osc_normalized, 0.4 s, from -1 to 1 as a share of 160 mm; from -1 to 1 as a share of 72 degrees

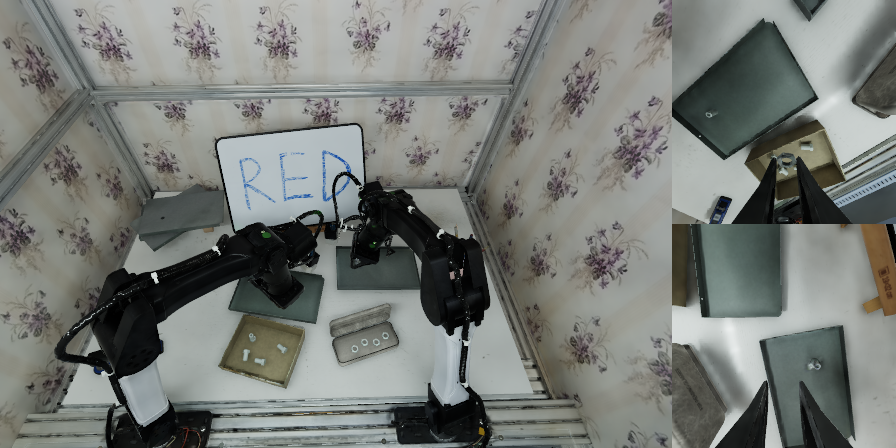R 375 -130 104, 5 36 -93, 98 -18 -2, 28. L 252 45 121, 9 -3 -100, -70 -71 -4, 17. Camera -146 -66 863, 65 -2 -76, -2 -100 0

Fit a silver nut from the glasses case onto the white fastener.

[0.000, 0.000, 0.000, 0.000, 0.000, 0.000, 0.39, 0.234, 0.272, -0.086, -0.038, -0.018, 0.125, 0.76]
